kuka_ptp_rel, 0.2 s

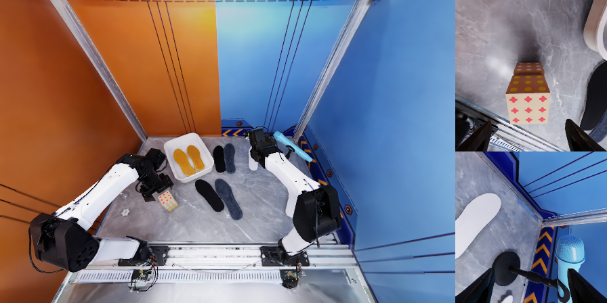R joints 19 96 78 -23 37 -39, 461 -256 235, 76 -38 -52, 24 -57 78, 75. L joints -13 83 70 -78 1 -53, 230 247 150, 0 -1 -100, 65 -76 0, 80. Camera -61 -64 788, 65 0 -76, 0 -100 -1

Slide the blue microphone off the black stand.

R: PTP_REL {A1 -2.36, A2 -0.90, A3 -0.98, A4 1.80, A5 0.37, A6 -3.51}
R: GRIP(75.1)
